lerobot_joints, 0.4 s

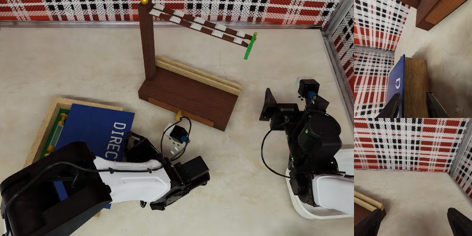R joints 4 83 17 57 6 -2, 383 -298 151, 99 -4 -16, -4 -100 5, 87. L joints -62 121 64 -35 -73 -19, 302 81 63, 84 46 -30, -10 -40 -91, 33. Camera -6 0 755, 47 -4 -88, -2 -100 3
{"right_j1.pos": 4.4, "right_j2.pos": 83.0, "right_j3.pos": 16.6, "right_j4.pos": 57.4, "right_j5.pos": 5.7, "right_j6.pos": -2.3, "right_grip.pos": 100, "left_j1.pos": -61.9, "left_j2.pos": 120.5, "left_j3.pos": 64.5, "left_j4.pos": -35.2, "left_j5.pos": -72.8, "left_j6.pos": -18.9, "left_grip.pos": 38}

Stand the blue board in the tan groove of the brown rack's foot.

{"right_j1.pos": 4.4, "right_j2.pos": 83.0, "right_j3.pos": 16.6, "right_j4.pos": 57.4, "right_j5.pos": 5.7, "right_j6.pos": -2.3, "right_grip.pos": 100, "left_j1.pos": -53.2, "left_j2.pos": 116.1, "left_j3.pos": 56.7, "left_j4.pos": -5.5, "left_j5.pos": -70.5, "left_j6.pos": 7.2, "left_grip.pos": 39}
